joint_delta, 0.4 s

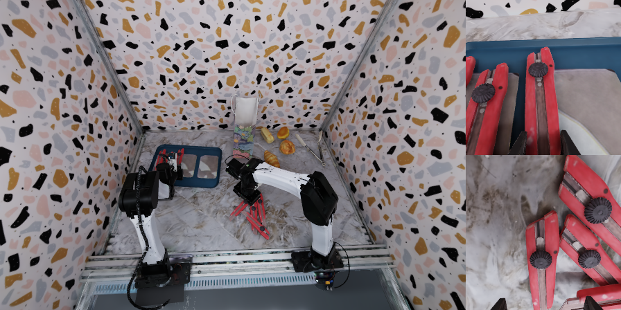R joints 45 114 88 -64 -1 94, 263 -41 65, -1 0 -100, -75 -66 0, 60. L joints 2 121 48 49 8 6, 503 295 25, 90 -12 -42, -14 -99 -3, 28. Camera -113 73 882, 61 -8 -79, -9 -100 3

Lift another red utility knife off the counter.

R478512470551425470486 L500496500496500500515
